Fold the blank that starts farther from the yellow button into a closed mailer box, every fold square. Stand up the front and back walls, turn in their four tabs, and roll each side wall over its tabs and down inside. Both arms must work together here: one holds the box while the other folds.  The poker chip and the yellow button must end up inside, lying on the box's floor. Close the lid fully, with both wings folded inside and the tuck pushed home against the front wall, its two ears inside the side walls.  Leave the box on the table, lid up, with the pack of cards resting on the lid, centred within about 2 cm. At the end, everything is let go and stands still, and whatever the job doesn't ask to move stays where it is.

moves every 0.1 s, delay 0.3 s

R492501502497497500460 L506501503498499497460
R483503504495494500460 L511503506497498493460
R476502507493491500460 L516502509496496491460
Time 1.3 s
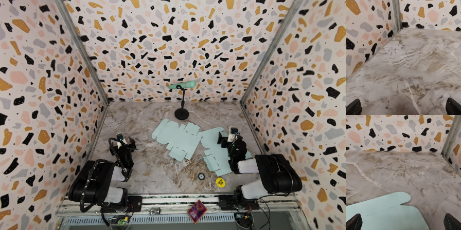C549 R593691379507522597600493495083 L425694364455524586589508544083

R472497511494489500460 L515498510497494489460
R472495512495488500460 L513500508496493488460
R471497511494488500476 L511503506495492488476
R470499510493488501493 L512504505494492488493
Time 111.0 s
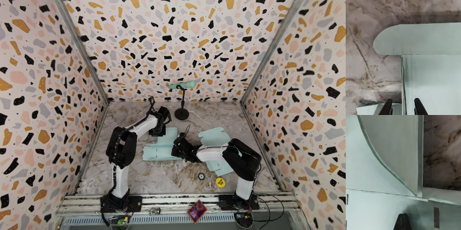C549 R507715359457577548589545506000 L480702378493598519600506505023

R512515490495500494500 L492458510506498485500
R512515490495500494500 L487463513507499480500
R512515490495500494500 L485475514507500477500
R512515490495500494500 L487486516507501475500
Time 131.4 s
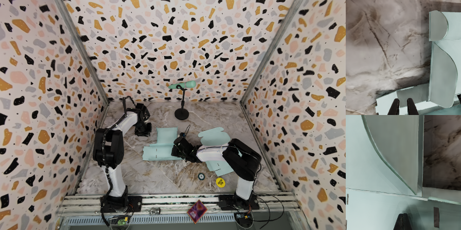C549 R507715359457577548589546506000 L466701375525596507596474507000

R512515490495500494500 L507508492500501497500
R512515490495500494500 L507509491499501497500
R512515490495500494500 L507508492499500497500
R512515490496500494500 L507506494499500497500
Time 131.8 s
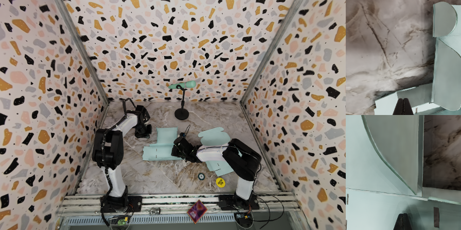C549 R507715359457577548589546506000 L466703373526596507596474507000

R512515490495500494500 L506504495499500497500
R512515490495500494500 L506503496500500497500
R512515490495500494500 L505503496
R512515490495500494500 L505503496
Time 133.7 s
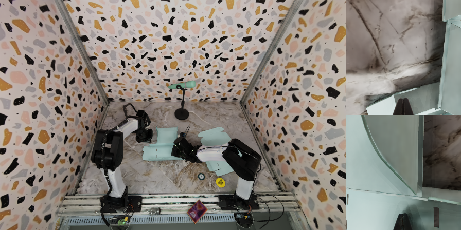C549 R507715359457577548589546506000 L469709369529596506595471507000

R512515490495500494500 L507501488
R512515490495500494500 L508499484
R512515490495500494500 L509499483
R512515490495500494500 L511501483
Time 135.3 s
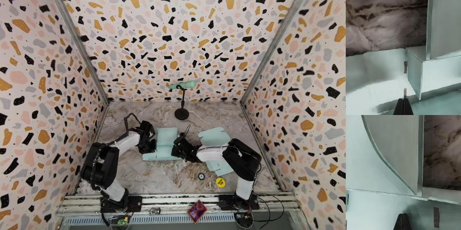C549 R507715359457577548589546506000 L473707350531595510594468508000

R512515490495500494500 L483511461496502502500
R512515490495500494500 L491512462497502502500
R512515490495500494500 L503514470498502501500
R512515490495500494500 L509514478
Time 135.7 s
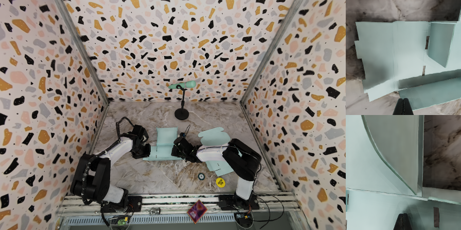C549 R507715359457577548589546506000 L466707341530595509595470508000

R512515490495500494500 L513513489
R512515490495500494500 L512512497
R512515490495500494500 L510510504
R512515490495500494500 L508509506500497502500
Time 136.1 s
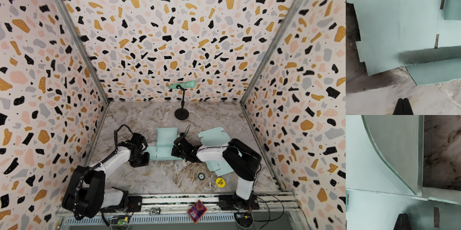C549 R507715359457577548589546506000 L469711331530595507595469505000

R512515490495500494500 L504508509499497502500
R512514490495500494500 L502508510498498503500
R512515490496500494500 L500507515499498503500
R512515490495500494500 L501504521
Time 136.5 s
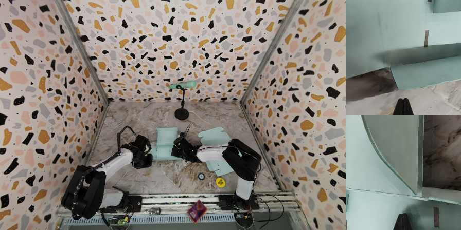C549 R507715359457577548589546506000 L472713331531595507595469506000

R512515490495500494500 L504500529
R512515490495500494500 L505499534
R512515490495500494500 L507499535
R512515490495500494500 L507500534
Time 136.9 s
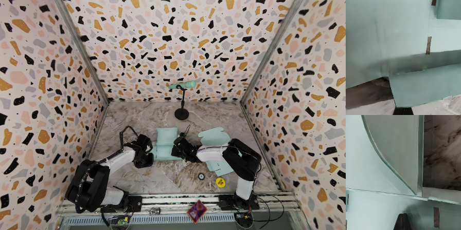C549 R507715359457577548589546506000 L474713335530595506595469507000

R512515490495500494500 L508500529
R512515490495500494500 L509500525
R512515490495500494500 L508501517
R512515490495500494500 L507502511
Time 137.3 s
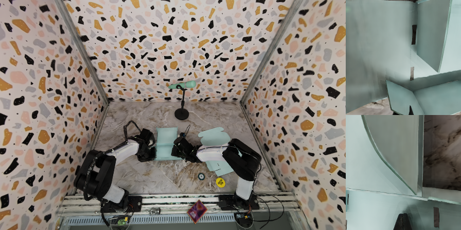C549 R507715359457577548589546506000 L477712343531595507595469507000

R512515490495500494500 L490499509498499506500
R512515490495500494500 L473494511498499509500
R512515490495500494500 L466492511498500510500
R512515490496500494500 L461497508497500513500
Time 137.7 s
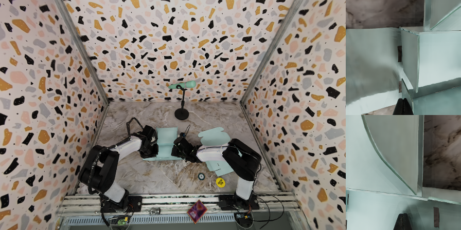C549 R507715359457577548589546506000 L479711346531595508595469506000

R512515490495500494500 L462502503497502514500
R512515490495500494500 L462504502496503515540
R512515490495500494500 L463505503497502515540
R512515490495500494500 L471504504497502512535
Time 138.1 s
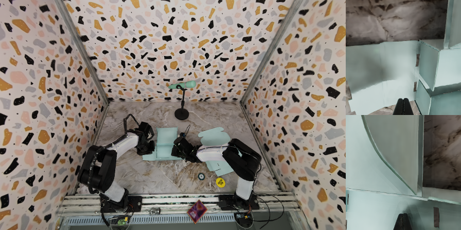C549 R507715359457577548589546506000 L469708350522597509597477509007

R512515490495500494500 L481511502497502509511
R512515490495500494500 L489516501497502506506
R512514490495500494500 L492519501497502505500
R512515490495500494500 L493520501497501504500
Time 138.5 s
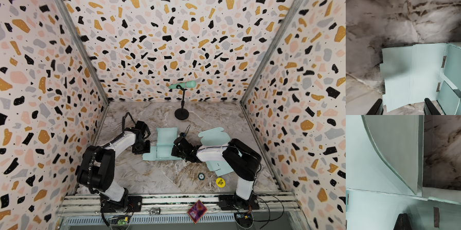C549 R507715359457577548589546506000 L463708350515599509599485508049

R512515490495500494500 L494519500497501504500
R512515490495500494500 L495518500497501504500
R512515490495500494500 L495518500498501504500
R512515490495500494500 L496519500498501504500
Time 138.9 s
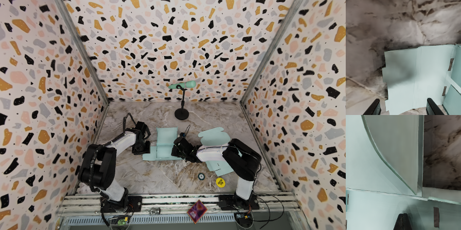C549 R507715359457577548589546506000 L463711350514599508599485507049

R512515490495500494500 L495518500497500504500
R512514490495500494500 L495515500497500503500
R512515490495500494500 L495512500497500503500
R512515490495500494500 L495510499498500503500
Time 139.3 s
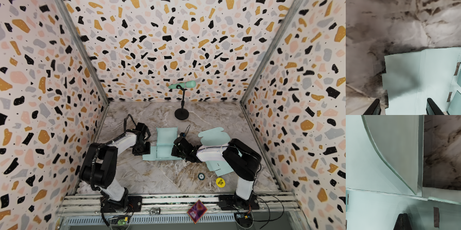C549 R507715359457577548589546506000 L462714350514599508599486508049

R512515490495500494500 L495510499497500503500
R512515490495500494500 L495510498497500503500
R512515490495500494500 L495508498497500503500
R512515490495500494500 L497505499
